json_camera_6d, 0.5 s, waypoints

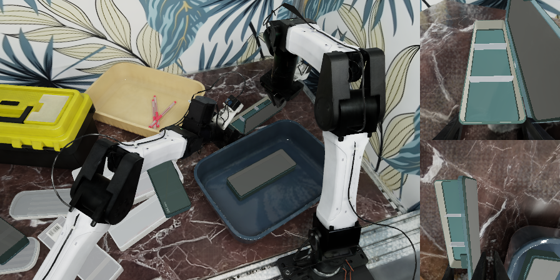R 197 -107 868, 8 54 84, 65 61 -46, 9. L 73 -30 923, 65 -9 75, 65 59 -49, 67. Camera 704, 1 -64 -77
{"right": {"position": [0.197, -0.107, 0.868], "rotation": [0.758, -0.580, 0.299, 0.647, 0.611, -0.456], "gripper": 0.009}, "left": {"position": [0.073, -0.030, 0.923], "rotation": [0.395, -0.805, -0.443, 0.646, 0.586, -0.489], "gripper": 0.067}}

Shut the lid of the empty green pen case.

{"right": {"position": [0.197, -0.090, 0.887], "rotation": [0.761, -0.568, 0.314, 0.646, 0.622, -0.441], "gripper": 0.009}, "left": {"position": [0.073, -0.030, 0.923], "rotation": [0.395, -0.805, -0.443, 0.646, 0.586, -0.489], "gripper": 0.064}}
